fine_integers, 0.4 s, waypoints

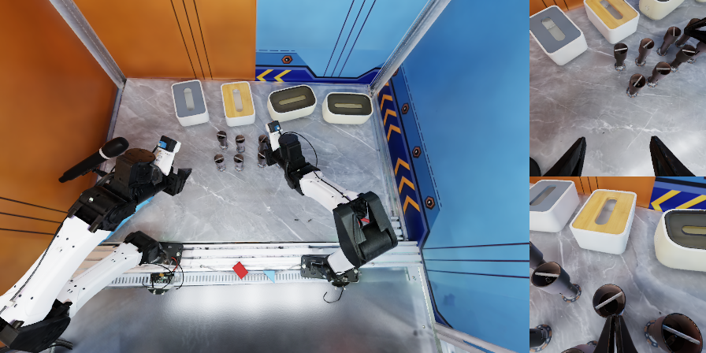R 415 -54 105, 71 45 -54, 52 -85 -2, 4. L 242 206 215, 66 -24 -71, -34 -94 1, 60. Camera 15 -35 849, 34 -2 -94, 9 -99 5
41505,-5432,10549,-24495,-6702,-13189,393,24227,20611,21541,27421,-4738,11333,5959

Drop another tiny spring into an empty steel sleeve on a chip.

42810,-4310,12749,-23542,-6748,-14621,0,24184,20656,21517,27497,-4666,11239,6028
